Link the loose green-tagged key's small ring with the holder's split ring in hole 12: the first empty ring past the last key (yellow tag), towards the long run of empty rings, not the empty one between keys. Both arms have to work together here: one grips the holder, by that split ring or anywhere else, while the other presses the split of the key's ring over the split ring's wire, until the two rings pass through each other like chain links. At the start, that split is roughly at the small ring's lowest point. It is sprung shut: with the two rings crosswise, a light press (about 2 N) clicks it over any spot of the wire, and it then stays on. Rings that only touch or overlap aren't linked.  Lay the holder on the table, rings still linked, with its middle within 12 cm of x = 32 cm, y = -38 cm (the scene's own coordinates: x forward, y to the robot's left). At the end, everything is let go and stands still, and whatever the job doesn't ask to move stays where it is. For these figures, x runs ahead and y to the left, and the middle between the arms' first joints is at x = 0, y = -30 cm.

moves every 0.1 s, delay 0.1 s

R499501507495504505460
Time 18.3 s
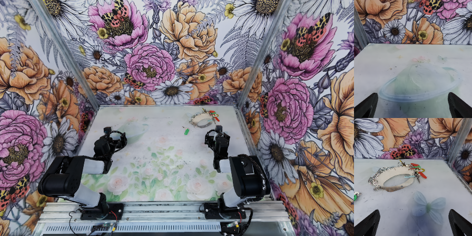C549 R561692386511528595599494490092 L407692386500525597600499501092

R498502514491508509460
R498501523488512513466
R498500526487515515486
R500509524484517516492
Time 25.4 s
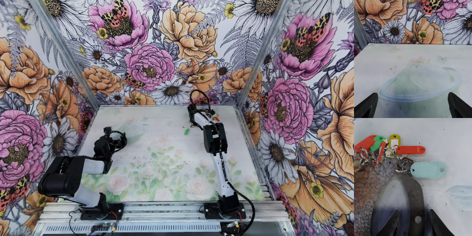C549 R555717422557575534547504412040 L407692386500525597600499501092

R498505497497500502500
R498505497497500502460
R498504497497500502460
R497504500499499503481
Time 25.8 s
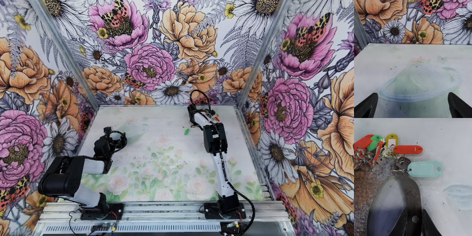C549 R556717421558575533547503412020 L407692386500525597600499501092

R497504500499499503481
R497504500499499503481
R497504500499499503490
R497504500499499503490
R497504500499499503490
R497504500499499503490
R497504500499499503490
R497504500499499503490
R497504500499499503490
R497504500499499503490
R498502499499499503490
R499500499499499503490
R503499494499499503490
R506498489499499503490
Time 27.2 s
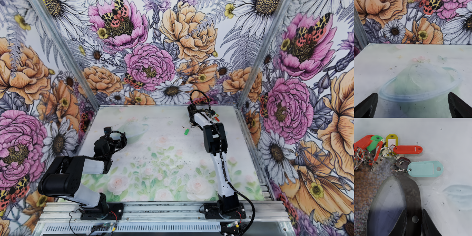C549 R556717421558575533547503412020 L407692386500525597600499501092

R511497478498499503490
R516497470497499502490
R518497461497499502490
R519497458
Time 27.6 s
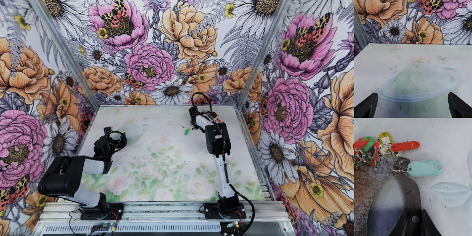C549 R557717416556575535547505412020 L407692386500525597600499501092

R515497468
R511496468499499501490
R507496466
R506497464498498501490
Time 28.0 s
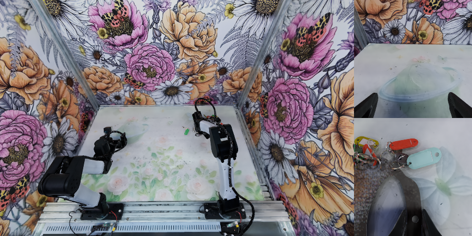C549 R562717403556576534547505412020 L407692386500525597600499501092

R501496461498497501490
R496496462499497501490
R494496463499497501490
R488496463499497501490
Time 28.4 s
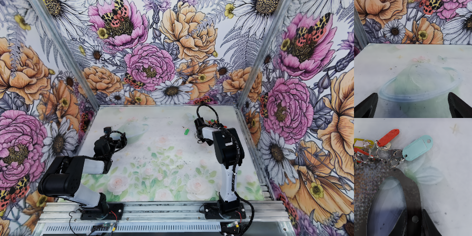C549 R563717392556576534548504412020 L407692386500525597600499501092

R484496463500497501490
R483496465500497501490
R479496465500497502490
R477496465500497502490
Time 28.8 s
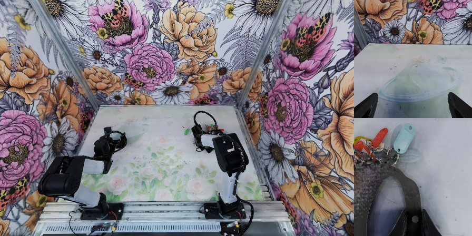C549 R559717379555575536551504414020 L407692386500525597600499501092

R478496468499498502490
R474496468499498502490
R471496468499498502490
R472496470
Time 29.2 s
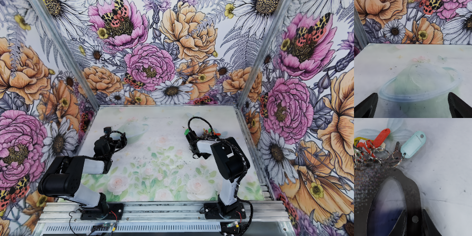C549 R551717369554575538555504416020 L407692386500525597600499501092

R469496470499498502490
R468496472499499502490
R470496474
R467495476499499502490
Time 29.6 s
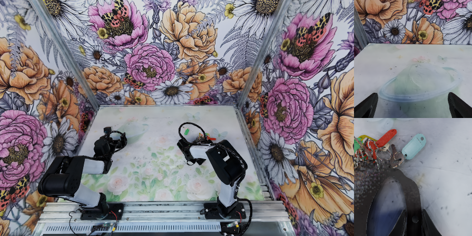C549 R541717361552575541558503419020 L407692386500525597600499501092

R464495478499499502490
R467495483
R468495487500499502490
R471495490
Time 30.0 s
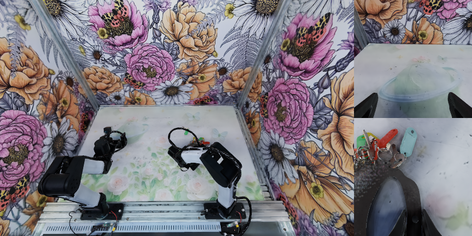C549 R531717354550575542561503421020 L407692386500525597600499501092

R471495492500500502490
R476495495
R480496496500500502490
R482496497
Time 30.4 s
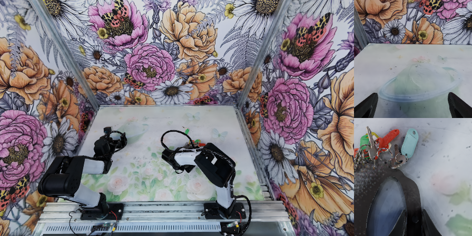C549 R524717351550575543562503421020 L407692386500525597600499501092

R481496498500499502490
R482496498
R483497498
R484498499
